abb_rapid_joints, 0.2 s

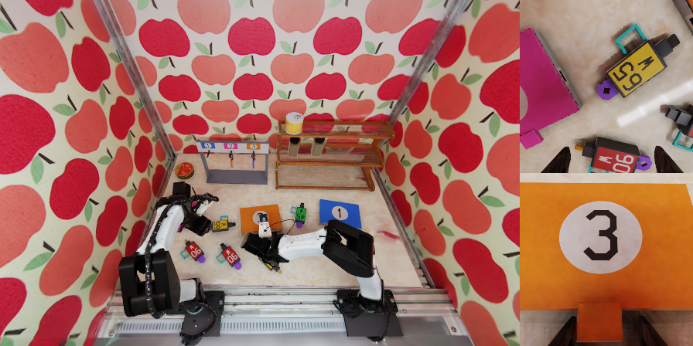R joints 69 118 66 -16 39 54, 248 55 14, 69 7 -72, 11 -99 2, 52. L joints 8 77 53 -56 8 37, 254 314 101, 20 -12 -97, -49 -87 0, 69. Camera -131 77 889, 64 0 -77, -1 -100 0
T_ROB_R: MoveAbsJ [69.2,117.8,66.2,-15.6,38.7,54.1], vmax, fine, tool0;
T_ROB_R: g_MoveTo 51.9;
T_ROB_L: MoveAbsJ [8.0,76.8,53.2,-55.5,7.8,36.6], vmax, fine, tool0;
T_ROB_L: g_MoveTo 69.4;

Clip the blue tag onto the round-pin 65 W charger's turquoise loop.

T_ROB_R: MoveAbsJ [69.3,117.2,66.0,-14.7,38.8,53.7], vmax, fine, tool0;
T_ROB_R: g_MoveTo 52.4;
T_ROB_L: g_MoveTo 69.9;
